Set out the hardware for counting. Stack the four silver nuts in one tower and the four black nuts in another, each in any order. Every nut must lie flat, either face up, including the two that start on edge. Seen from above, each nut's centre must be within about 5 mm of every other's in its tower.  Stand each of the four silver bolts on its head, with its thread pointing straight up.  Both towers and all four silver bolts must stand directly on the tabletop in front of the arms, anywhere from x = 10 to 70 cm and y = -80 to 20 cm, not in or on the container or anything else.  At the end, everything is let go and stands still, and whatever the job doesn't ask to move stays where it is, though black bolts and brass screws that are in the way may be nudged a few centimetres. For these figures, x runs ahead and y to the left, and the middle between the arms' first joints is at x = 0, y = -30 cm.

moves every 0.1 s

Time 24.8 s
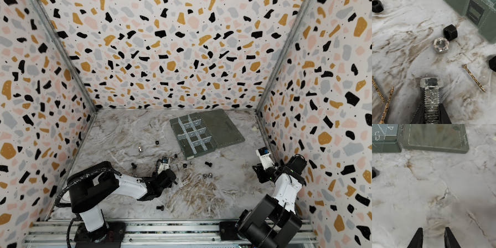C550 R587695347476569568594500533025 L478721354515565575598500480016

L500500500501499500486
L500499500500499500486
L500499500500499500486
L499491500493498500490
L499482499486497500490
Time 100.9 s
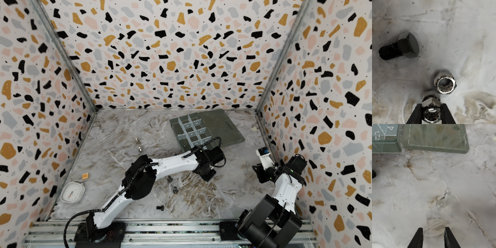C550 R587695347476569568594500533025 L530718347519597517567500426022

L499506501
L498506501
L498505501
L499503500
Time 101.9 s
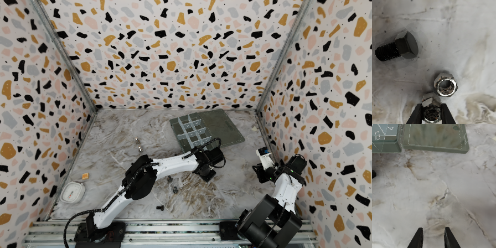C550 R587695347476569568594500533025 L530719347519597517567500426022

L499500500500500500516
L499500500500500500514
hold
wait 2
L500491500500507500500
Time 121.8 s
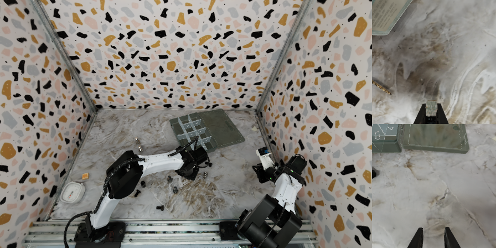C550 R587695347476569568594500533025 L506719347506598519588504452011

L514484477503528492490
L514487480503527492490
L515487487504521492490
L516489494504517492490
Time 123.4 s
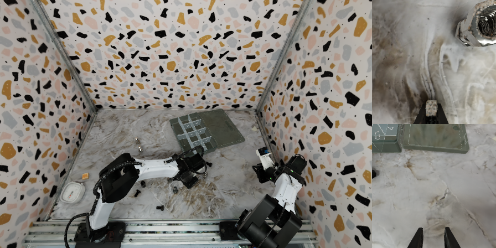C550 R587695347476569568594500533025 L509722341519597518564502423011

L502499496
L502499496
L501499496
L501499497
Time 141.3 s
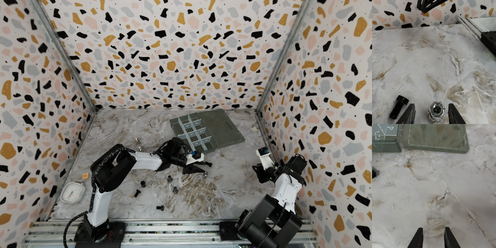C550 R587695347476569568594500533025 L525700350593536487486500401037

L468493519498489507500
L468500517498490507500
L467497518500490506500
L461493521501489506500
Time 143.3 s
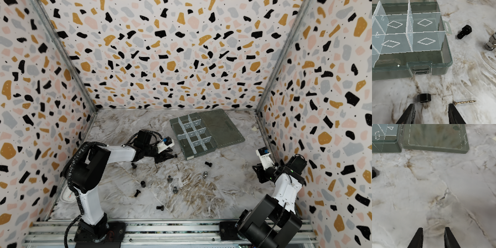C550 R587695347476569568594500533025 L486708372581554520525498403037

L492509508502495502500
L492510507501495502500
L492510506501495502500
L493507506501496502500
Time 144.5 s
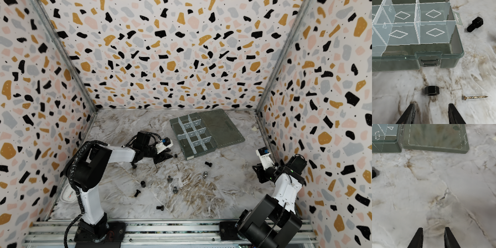C550 R587695347476569568594500533025 L484711374579556525530500405037

hold
hold
hold
hold
L505508501500499500500
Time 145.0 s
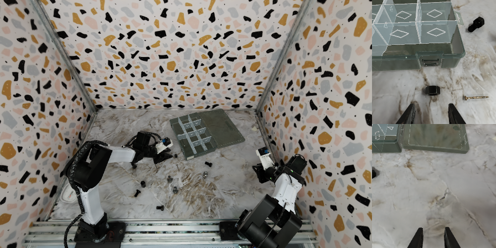C550 R587695347476569568594500533025 L484712375579556526531500405037

L510514501
L513517502500498500500
L514514501
L514507501501499499500
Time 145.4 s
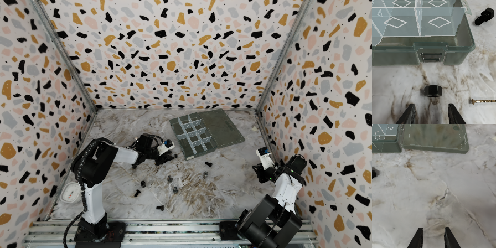C550 R587695347476569568594500533025 L485718375578557527533499406037

L512503502
L510503502
L510503502
L511504502502500499500
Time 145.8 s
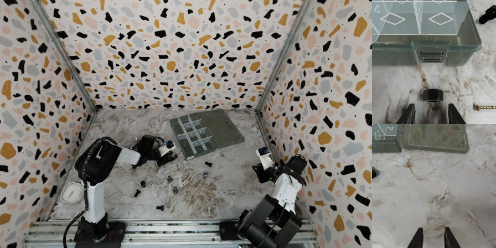C550 R587695347476569568594500533025 L487721376577557528535498406037

L511503502
L511501502
L509498502
L507497501
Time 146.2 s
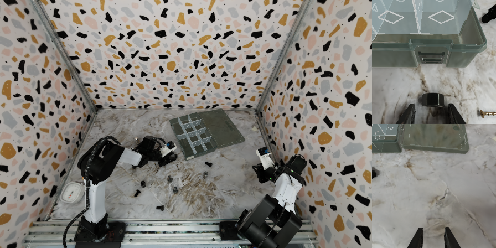C550 R587695347476569568594500533025 L488722376578556529535499406037

L507497500
L507497500
L507497500
L506497500
L504497501
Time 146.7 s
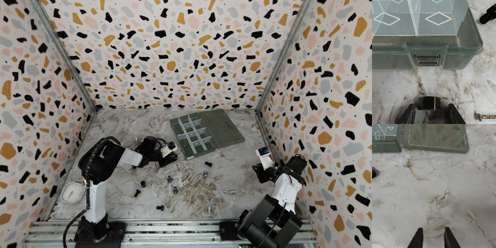C550 R587695347476569568594500533025 L489722376578556528535499406037

L502497502
L501497503
L501498502
hold
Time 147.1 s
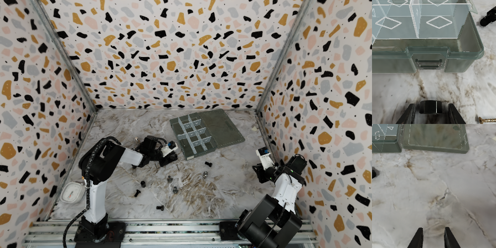C550 R587695347476569568594500533025 L490721376578556529535500406037

hold
hold
L500500500500500500463
L500500499500500500463
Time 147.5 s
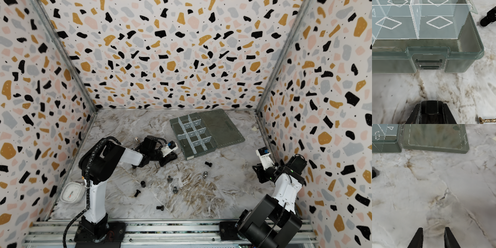C550 R587695347476569568594500533025 L490721376578556529535500406023

L500500499500500500478
L500500500500500500478
L500500500500500500478
L499490499501503506490
L498480499502506513490
L494475494503509519490
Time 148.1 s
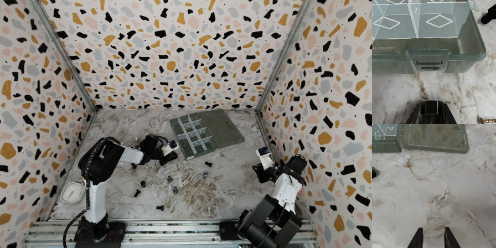C550 R587695347476569568594500533025 L490720377575560527532502405023

L490471489505511523490
L484476482505513525490
L479485477504514527490
L475491473502514528490
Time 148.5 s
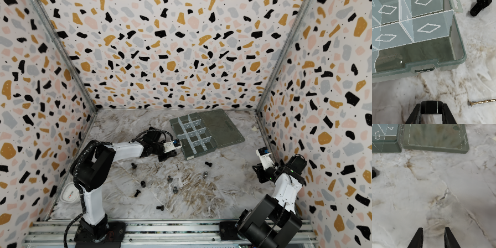C550 R587695347476569568594500533025 L488712375564574523519514403023

L473492472502514529490
L474490473503514528490
L473488474504514528490
L472488474505514527490
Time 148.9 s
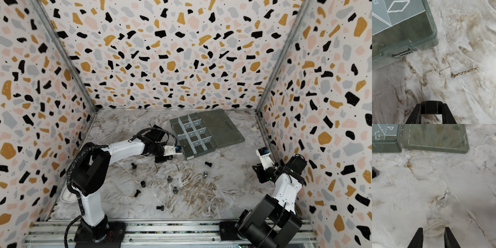C550 R587695347476569568594500533025 L483711368545587518501520402023

L471488474505514527490
L471488475505513527490
L471486477505513528490
L471485478505513528490
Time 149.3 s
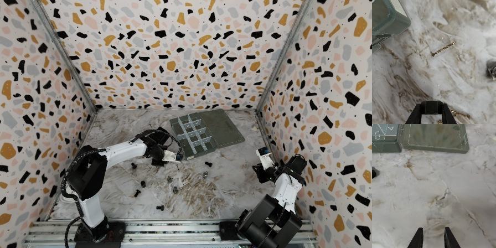C550 R587695347476569568594500533025 L478710362525595518483523404023

L469485478505513528490
L468485477504513528490
L467484477504513528490
L467484478504513528490
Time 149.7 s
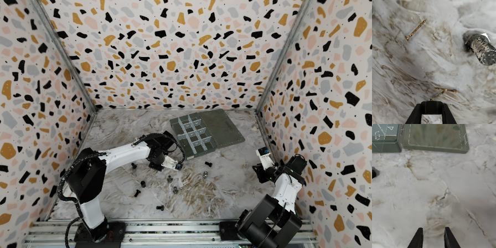C550 R587695347476569568594500533025 L473708356503598521464521409023

L467483478505512528490
L467482478505512528490
L466482479505512528490
L471484485503509521490
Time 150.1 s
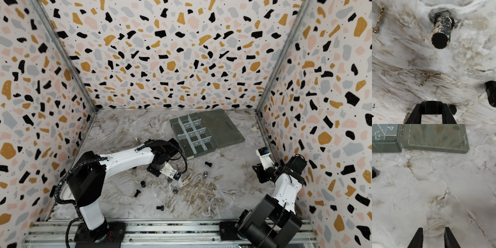C550 R587695347476569568594500533025 L469706351487596526450516415023

L470485486503508520490
L470486486503507520490
L471487483502507520490
L474489485501506517490
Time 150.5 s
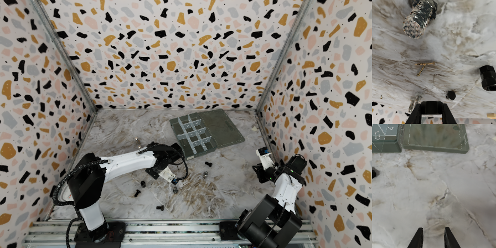C550 R587695347476569568594500533025 L466704348475591533441512420023

L473491486500505516490
L473491487500504516490
L473491486500505516490
L473491485500505517490
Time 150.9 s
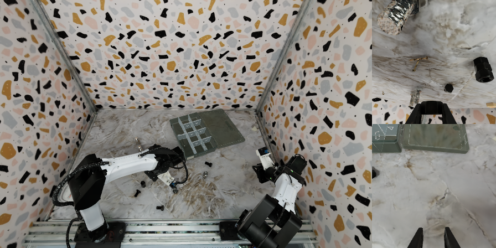C550 R587695347476569568594500533025 L464703347469588535437509423023

L472491485500505517490
L474491487500504515490
L476492490500503513490
L477492492499501510490
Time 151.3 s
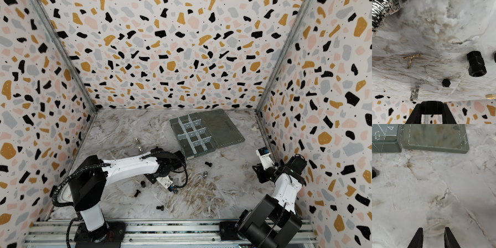C550 R587695347476569568594500533025 L462703345465585538434506425023

L479492492499501509490
L479493492499501509490
L480493492499501508490
L483493493498501507490
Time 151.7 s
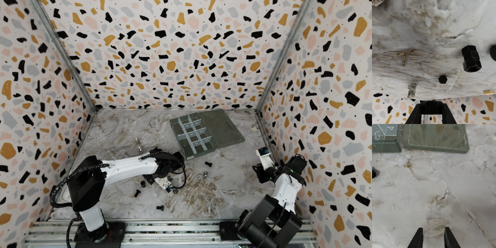C550 R587695347476569568594500534025 L460702344462584538433504426023

L488495495499500505490
L493497497499500503490
L496500498
hold
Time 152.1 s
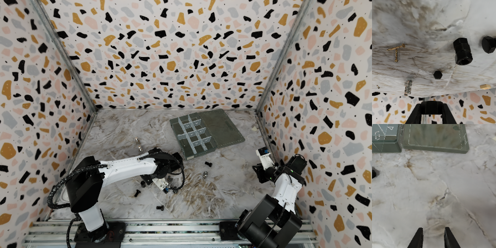C550 R587695347476569568594500534025 L457701343458583538433500426023

hold
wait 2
L494505492
L488508485
L486510482
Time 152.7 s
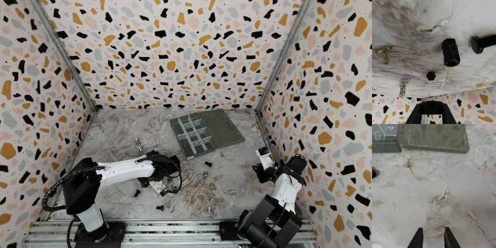C550 R587695347476569568594500534025 L453702340457582537432497426023

L493507489
L499509494501499497490
L501512497501499497490
L502514496501499497490
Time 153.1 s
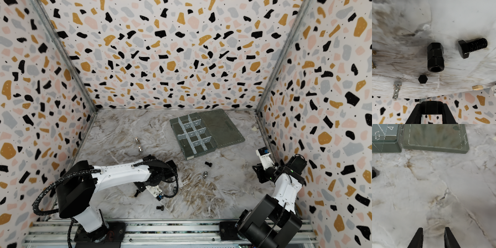C550 R587695347476569568594500534025 L450704337457582537432497427023

L502512497501499497490
L504510498502499496490
L504510498502498496490
L503510498501498497490
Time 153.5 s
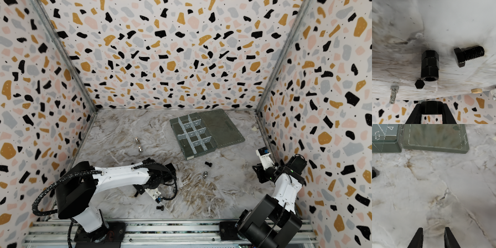C550 R587695347476569568594500534025 L449707335457582537432497427023

L503510498501499497490
L503508499501499497490
L504506500501499497490
L505503501501499497490
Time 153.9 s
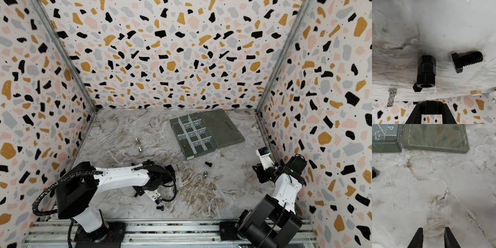C550 R587695347476569568594500534025 L448709335457582537432497427023

L506502501501499497490
L505502501501499497490
L505502501
L504502500
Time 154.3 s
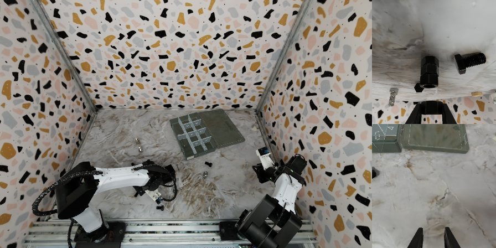C550 R587695347476569568594500534025 L449709335458582538432499426023

L503502500
L502501499
hold
hold
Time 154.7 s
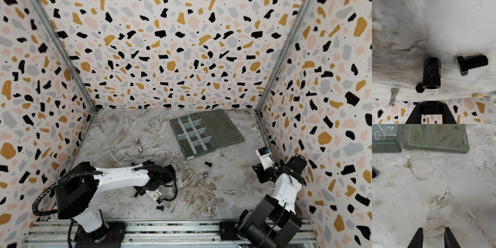C550 R587695347476569568594500534025 L450709335459583538433501426023

hold
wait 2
L499503500
L499506501
L499509501
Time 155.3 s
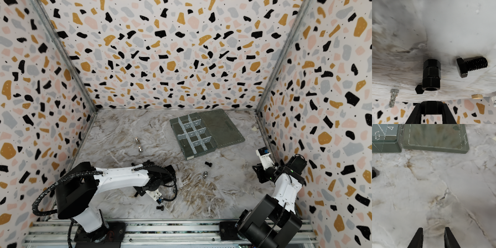C550 R587695347476569568594500534025 L450710335459583538433501426023

L499510502
L499510502
L499509502
L498508502
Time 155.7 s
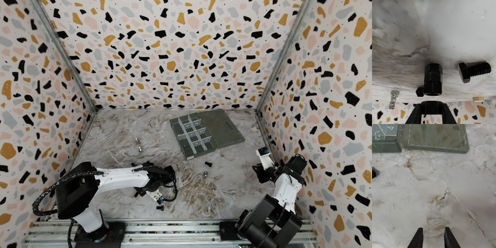C550 R587695347476569568594500534025 L450711335460583539433502426023

L498507501
L497506501498500503490
L497505501498500503490
L497505501498500503490
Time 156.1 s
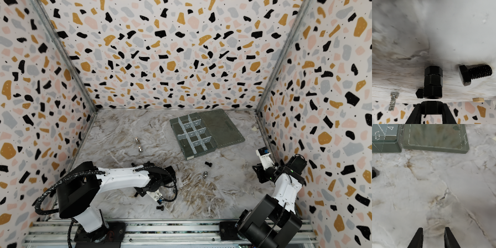C550 R587695347476569568594500534025 L450712335460583538433501426023

L498503501
hold
hold
hold
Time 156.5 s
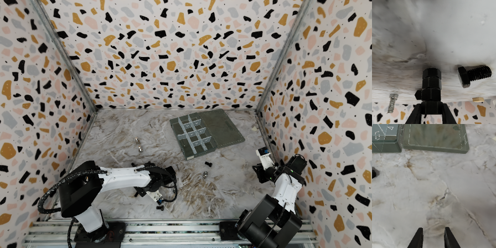C550 R587695347476569568594500534025 L450713335459583538433500426023

hold
hold
hold
L501500500500500500514
L501500500500500500514
